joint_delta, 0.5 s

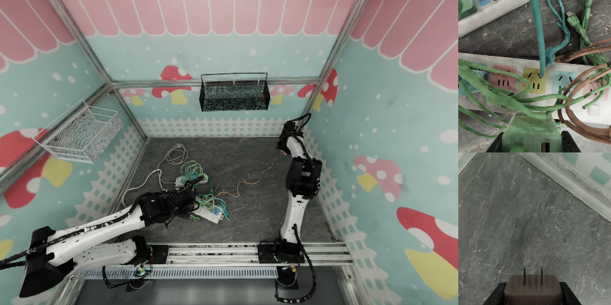R joints -10 131 115 -45 15 37, 542 -448 93, 40 -34 -85, -76 -64 -11, 40. L joints -56 68 48 -49 -15 -33, 181 122 105, 41 -11 -90, -32 -95 -3, 40. Camera -58 -76 795, 63 0 -77, -1 -100 0

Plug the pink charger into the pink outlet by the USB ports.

R500500500500500500460 L553543512556555600460
